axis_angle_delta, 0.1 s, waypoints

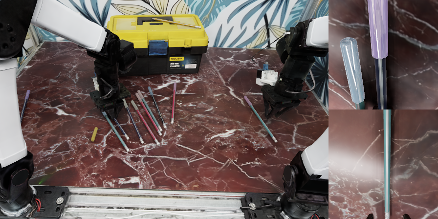R 258 -328 61, -1 0 -100, 24 -97 0, 26. L 275 146 13, -4 1 -100, 55 -83 -3, 6. Camera -214 -4 534, 71 -1 -70, 2 -100 3

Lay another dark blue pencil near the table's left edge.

right position: 0.1 0.0 0.0; rotation: 0.20 0.73 -0.65 0.2; gripper: 2.6
left position: -0.5 0.2 4.5; rotation: 0.41 0.86 -0.30 1.2; gripper: 0.0
